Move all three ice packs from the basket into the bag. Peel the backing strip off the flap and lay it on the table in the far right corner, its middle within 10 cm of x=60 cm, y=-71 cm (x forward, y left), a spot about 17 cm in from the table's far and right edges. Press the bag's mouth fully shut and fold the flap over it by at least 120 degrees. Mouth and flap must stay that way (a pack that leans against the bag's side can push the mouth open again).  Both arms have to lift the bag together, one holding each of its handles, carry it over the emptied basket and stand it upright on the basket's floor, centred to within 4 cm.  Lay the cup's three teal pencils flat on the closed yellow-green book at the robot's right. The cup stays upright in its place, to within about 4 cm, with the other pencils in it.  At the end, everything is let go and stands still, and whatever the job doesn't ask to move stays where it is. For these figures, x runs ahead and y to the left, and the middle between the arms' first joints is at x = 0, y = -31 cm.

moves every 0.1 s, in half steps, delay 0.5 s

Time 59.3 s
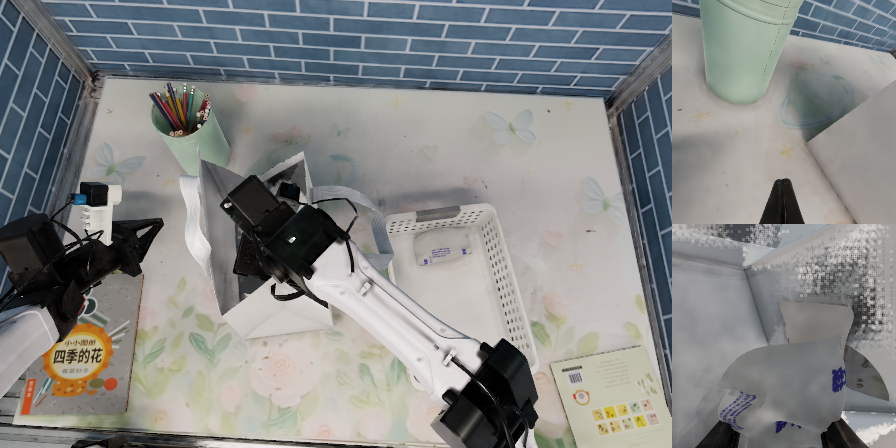C570 R469675293466593511593535488054 L424675312553548570585463462000

R519538485489504485522
R517532485491504486522
R517532485491502486513
R517532485491502486500
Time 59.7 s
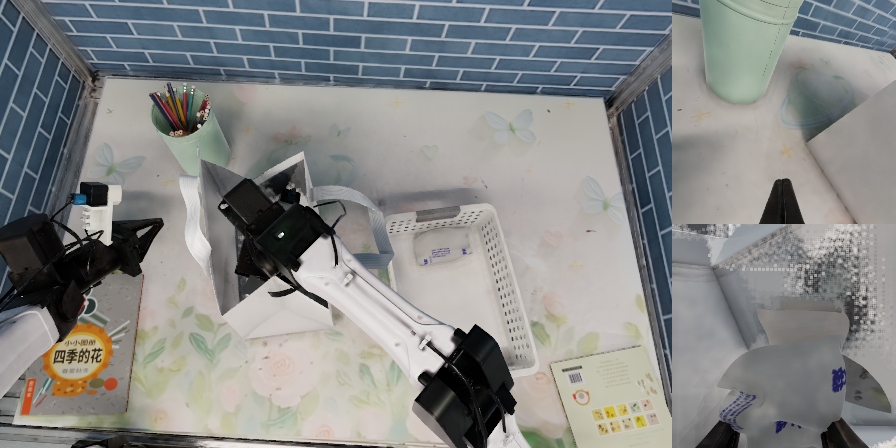C570 R469683294472596507594529484054 L424675312553548570585463462000

R515530485491502488500
R511528489493502490500
R508520494496500492500
R504510498
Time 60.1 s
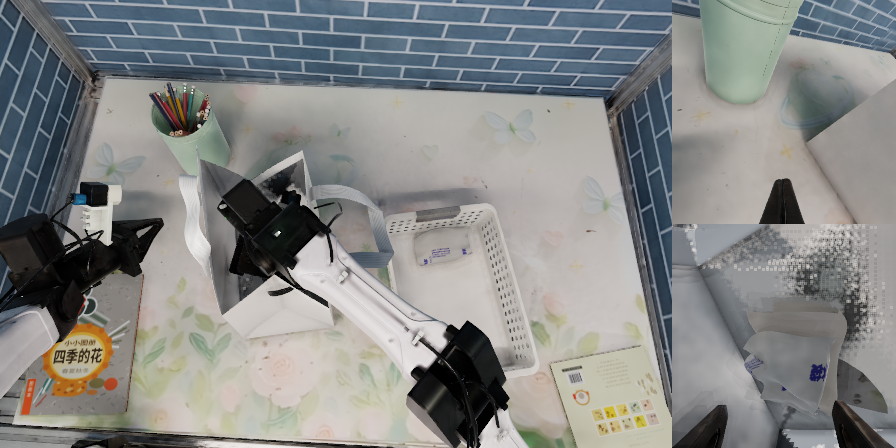C570 R469684293474596506595527482074 L424675312553548570585463462000

hold
R498494502
R494460504507502514500
R490428509513504523500
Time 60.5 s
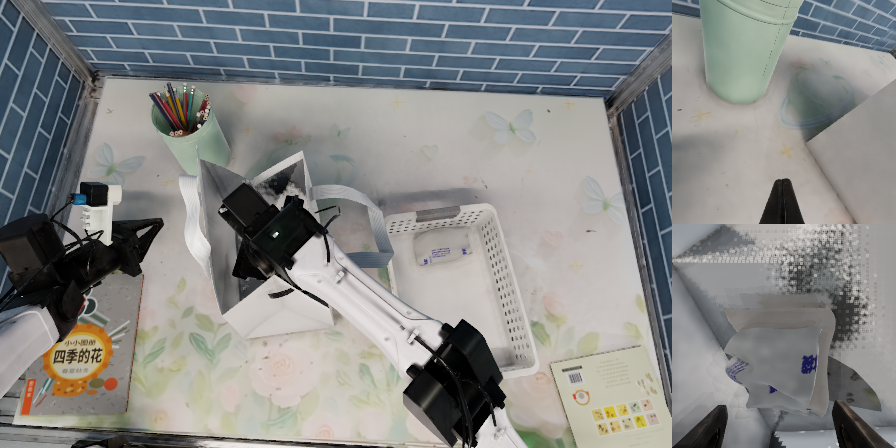C570 R471687292479598504596522481074 L424675312553548570585463462000

R488394507516500531500
R478354509520496541500
R475336513524494543500
R478342509524492539500
